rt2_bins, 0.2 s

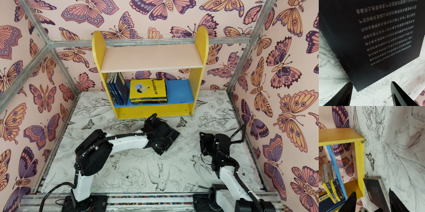R 293 -276 95, 83 22 -51, -50 -10 -86, 48. L 277 -88 34, 26 -36 -89, 56 -70 45, 60. Camera -130 -55 882, 64 0 -77, -1 -100 -1

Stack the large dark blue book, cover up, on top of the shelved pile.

0 128 128 128 128 128 128 124 132 122 128 129 128 134 92
